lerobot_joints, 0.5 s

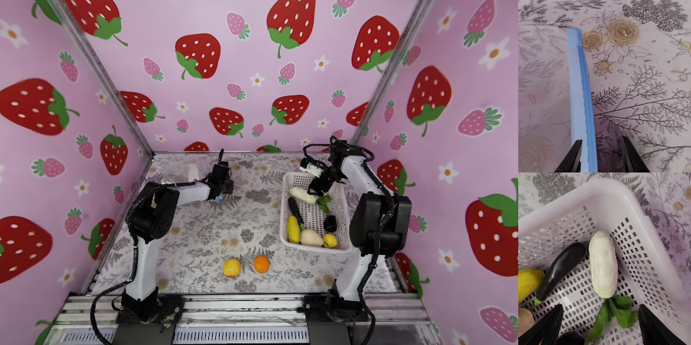R joints -5 110 93 -61 -20 -57, 416 -290 137, 23 29 -93, 80 -59 1, 77. L joints -24 128 82 -2 -11 -12, 513 106 16, 65 -9 -75, -15 -99 -1, 34. Camera -51 -55 796, 64 0 -77, -1 -100 0
{"right_j1.pos": -5.1, "right_j2.pos": 110.4, "right_j3.pos": 93.1, "right_j4.pos": -60.9, "right_j5.pos": -19.7, "right_j6.pos": -57.1, "right_grip.pos": 82, "left_j1.pos": -23.7, "left_j2.pos": 128.3, "left_j3.pos": 81.6, "left_j4.pos": -2.4, "left_j5.pos": -11.3, "left_j6.pos": -12.0, "left_grip.pos": 37}

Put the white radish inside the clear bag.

{"right_j1.pos": -6.9, "right_j2.pos": 113.1, "right_j3.pos": 95.7, "right_j4.pos": -63.3, "right_j5.pos": -22.8, "right_j6.pos": -62.8, "right_grip.pos": 82, "left_j1.pos": -23.7, "left_j2.pos": 128.3, "left_j3.pos": 81.6, "left_j4.pos": -2.5, "left_j5.pos": -11.3, "left_j6.pos": -12.0, "left_grip.pos": 37}
